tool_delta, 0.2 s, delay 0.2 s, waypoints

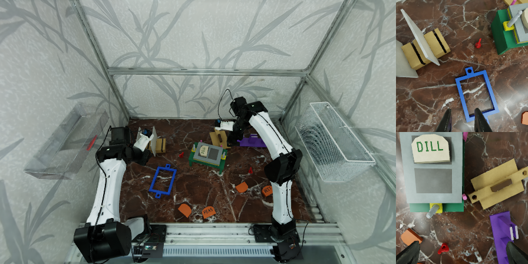R 178 674 522, -22 96 14, 27 -7 96, 93. L -231 654 404, 25 82 51, 90 0 -44, 25. Camera 886, 1 77 64, 100 -1 0

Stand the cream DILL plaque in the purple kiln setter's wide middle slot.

R588460562501505503501 L500500500501500501501
